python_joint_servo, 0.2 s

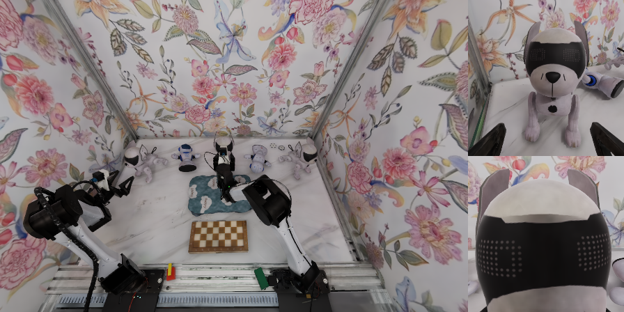R joints 39 136 78 57 38 1, 525 -8 122, 100 1 -2, 1 -100 -1, 60. L joints 43 123 41 79 65 2, 401 469 106, 93 -37 -1, -37 -93 1, 91. Camera -52 -59 796, 64 0 -77, 0 -100 0
right.servo_j([0.686, 2.377, 1.356, 1.000, 0.665, 0.014])
right.gripper.move(0.060)
left.servo_j([0.752, 2.150, 0.724, 1.377, 1.127, 0.029])
left.gripper.move(0.091)

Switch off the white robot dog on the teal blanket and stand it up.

right.servo_j([0.692, 2.379, 1.364, 0.948, 0.652, 0.016])
right.gripper.move(0.019)
left.gripper.move(0.090)
